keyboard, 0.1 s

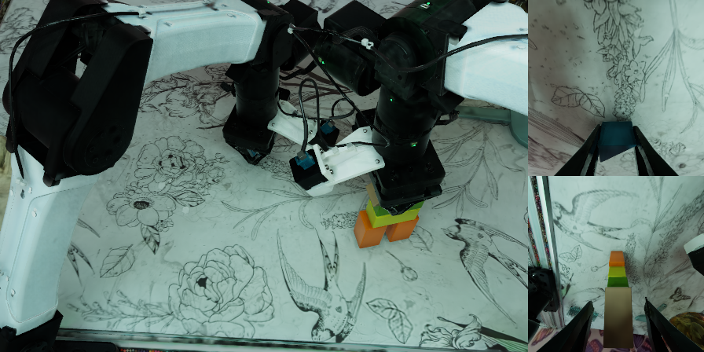R 148 549 330, 7 100 1, -21 0 98, 64. L -9 667 467, 0 100 0, -34 0 -94, 42. Camera 689, 0 85 53, 100 0 0

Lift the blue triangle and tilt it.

R> r1 s1 L> x12
